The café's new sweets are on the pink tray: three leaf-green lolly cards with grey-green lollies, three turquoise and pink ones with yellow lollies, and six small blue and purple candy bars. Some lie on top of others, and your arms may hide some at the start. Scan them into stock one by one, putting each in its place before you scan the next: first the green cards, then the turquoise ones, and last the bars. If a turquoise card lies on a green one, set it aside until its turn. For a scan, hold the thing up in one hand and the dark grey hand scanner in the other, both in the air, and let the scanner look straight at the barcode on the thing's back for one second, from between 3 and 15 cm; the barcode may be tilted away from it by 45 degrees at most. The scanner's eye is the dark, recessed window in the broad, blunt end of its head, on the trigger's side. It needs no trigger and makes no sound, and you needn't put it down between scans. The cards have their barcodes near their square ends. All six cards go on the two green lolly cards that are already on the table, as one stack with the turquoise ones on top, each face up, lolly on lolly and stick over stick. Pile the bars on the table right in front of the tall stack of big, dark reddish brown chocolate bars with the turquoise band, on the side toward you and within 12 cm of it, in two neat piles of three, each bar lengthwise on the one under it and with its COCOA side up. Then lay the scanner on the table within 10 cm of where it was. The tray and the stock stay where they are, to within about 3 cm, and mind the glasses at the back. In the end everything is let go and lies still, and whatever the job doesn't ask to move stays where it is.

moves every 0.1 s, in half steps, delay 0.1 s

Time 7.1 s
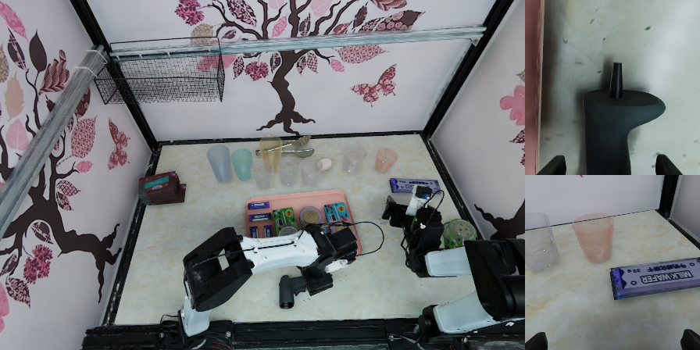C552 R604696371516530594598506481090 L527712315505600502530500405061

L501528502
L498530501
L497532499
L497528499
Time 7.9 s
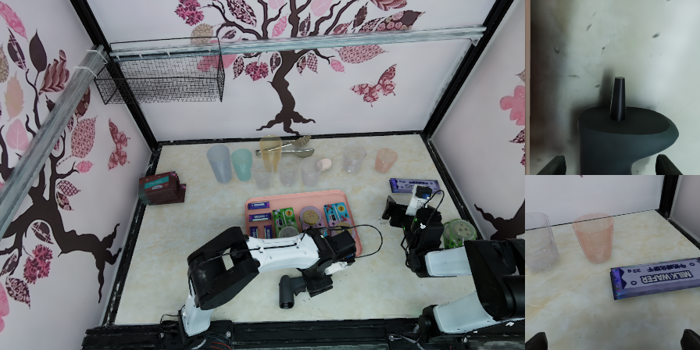C552 R604696371516530594598506481090 L528716316507600502530500405061

L495514498
L495512498
L497506499
hold
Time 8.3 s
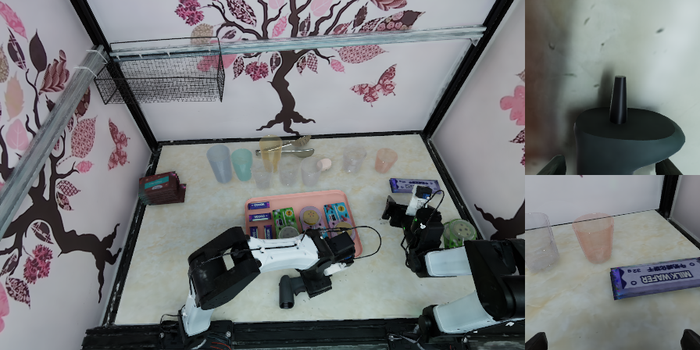C552 R604696371516530594598506481090 L527717316506600502531500405061

hold
hold
hold
hold
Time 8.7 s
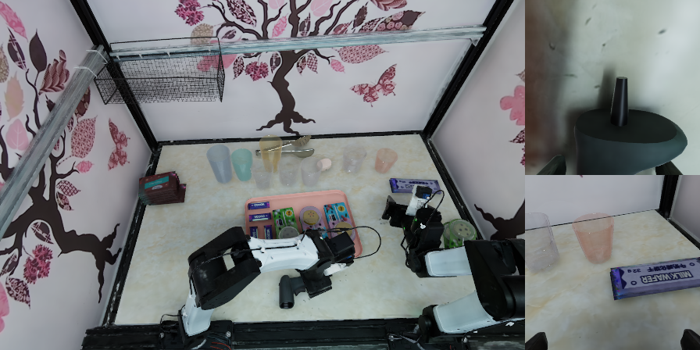C552 R604696371516530594598506481090 L528717316506600502531500405061

L500500500500500500460
L500500500500500500460
L500500500500500500460
L500500500500500500468
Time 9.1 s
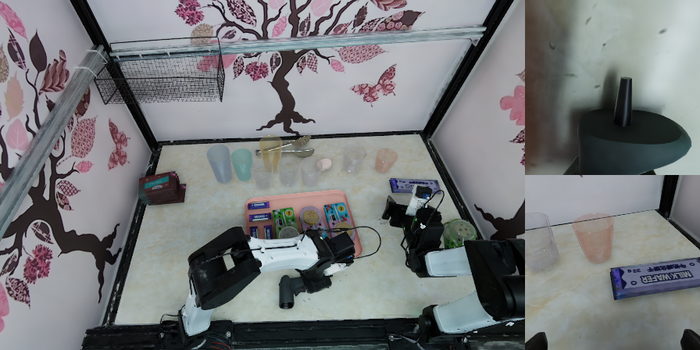C552 R604696371516530594598506481090 L528717316506600502531500405033

L500500500500500500468
L500500500500500500468
R486500497494496496500 L500484500
R472500494487492490500 L500468500
R453498488478488483500 L496448501499496498490
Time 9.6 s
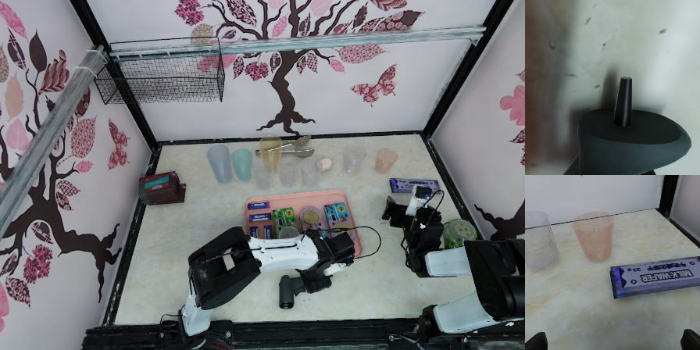C552 R603697370515533593598505483090 L527717316506600502531500405033

R438492485472484477500 L495428504500492496490
R433496483465484471500 L490420513502480489490
R436508478458484469500 L485418521502470484490
R440520472452484465500 L474430527501458480490
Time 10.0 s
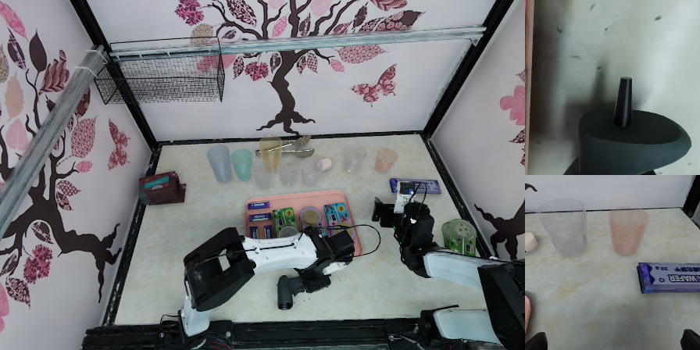C552 R589693369507540591600495495090 L526711315507600502537499407033

R445524468451484463500 L459448533500450483490
R444522466454482464500 L454462531500446483490
R443518464456480465500 L460462530501446480490
R443514464457476467500 L468460534502446478490
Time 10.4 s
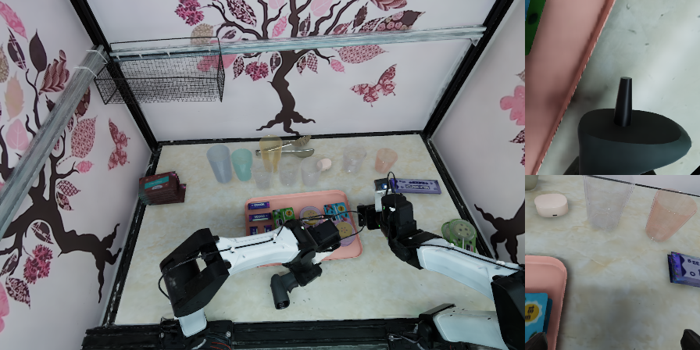C552 R577694367502557582598481511090 L518707319511599504558496419033

R443514464457474467500 L471458537501446476490
R443518464457472467500 L472460539501446474490
R442518462457470467500 L471464537498446473490
R440518461458468469500 L473468534498446473490
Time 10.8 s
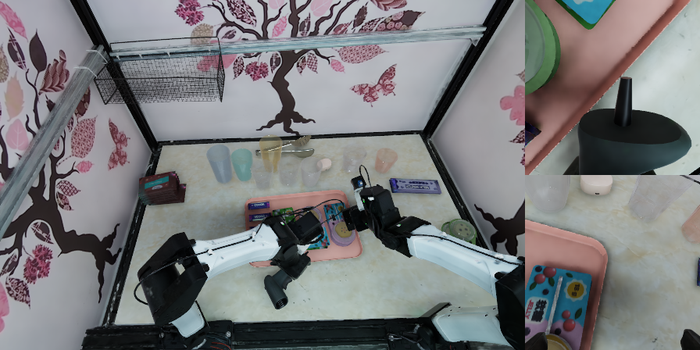C552 R564693364497570571592473530090 L511704323518598507577490437033

R437514460459466471500 L475468535497446471490
R435514459458462476500 L475468535497448471490
R434512457459458477500 L476466537497448471490
R436512456460456479500 L476468537497448471490
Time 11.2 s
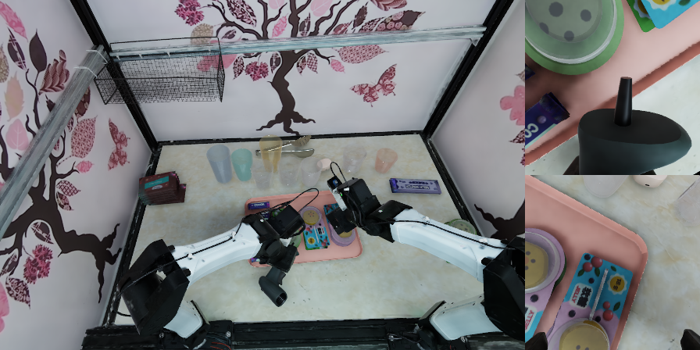C552 R552693362493581558582471550090 L504703326524597509590481460033

R432512453460454481500 L476470537497448469490
R432512453461454483500 L475474535495450470490
R432512452462454485500 L476476537494450468490
R432510452463452487500 L478478537494452468490
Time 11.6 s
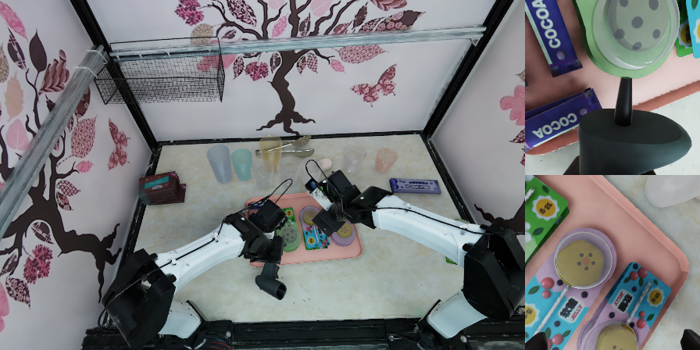C552 R539692359487589544567475570090 L497703330530595512595471487033

R434508451463450489500 L479478538493452466490
R434508451464448490500 L479478538495454465490
R433508449465448492500 L479478540495454465490
R444508449467454493500 L479478538495456465490
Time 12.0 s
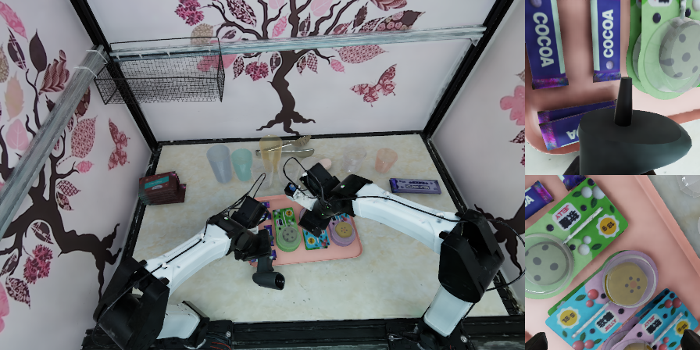C552 R526692356480594529549484586090 L490704333536592515591462513033

R455508451470458495500 L479478540495456465490
R471508453474466493500 L479480540493456464490
R478508459476472494500 L479482540493458464490
R480508460478474494500 L479484540492458462490
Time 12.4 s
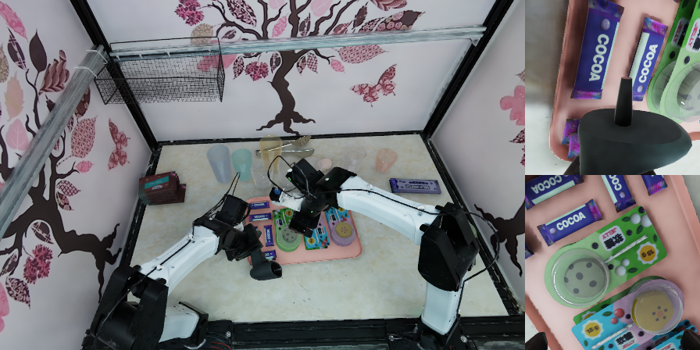C552 R518692354476595517534492594090 L484705337543589517580454538033

R484508463481476495500 L483484539493462464490
R490508468483482494500 L493482533497472471490
R497508469484486493500 L497480531498478473490
R500506472485488495500 L498484529499480475490
